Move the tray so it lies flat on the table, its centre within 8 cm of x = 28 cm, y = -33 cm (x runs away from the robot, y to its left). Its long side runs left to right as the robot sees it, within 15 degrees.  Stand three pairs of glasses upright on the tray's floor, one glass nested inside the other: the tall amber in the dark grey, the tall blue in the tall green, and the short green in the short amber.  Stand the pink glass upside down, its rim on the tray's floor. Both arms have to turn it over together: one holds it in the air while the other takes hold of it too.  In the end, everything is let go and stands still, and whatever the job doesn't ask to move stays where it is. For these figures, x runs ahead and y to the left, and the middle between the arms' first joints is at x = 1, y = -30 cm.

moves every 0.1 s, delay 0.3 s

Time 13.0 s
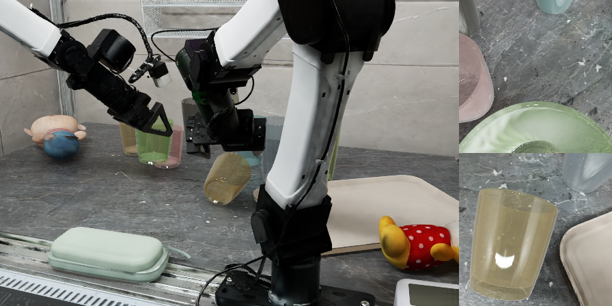C518 R502572470518575564598491483091 L460570508556569546563500422083

R497503505486503503500 L465484509501490499490
R497504503485503504500 L465484508501490499490
R497505501484503504500 L462486508501490499490
R496503506483504505500 L454487509501488499490
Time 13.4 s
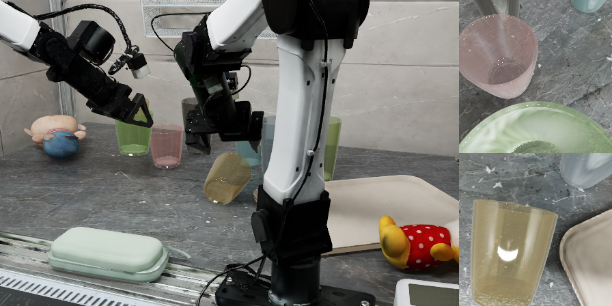C518 R501571474521581554597489479091 L449567510552568552571500429083

R496504503486503505500 L464487507501490499490
R496505501485503505500 L466487506501491499490
R496505501484503506500 L464488506501491499490
R495503505483504507500 L456488508501489499490
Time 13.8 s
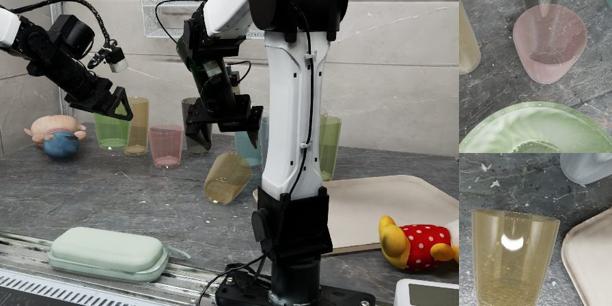C518 R501571478521588543596489476091 L437564513545568558578500438083

R496504502486503507500 L465489506501491499490
R496504499485503507500 L467489505501492499490
R495505499484503508500 L465491504501493499490
R494503503483503509500 L459491505501492499490
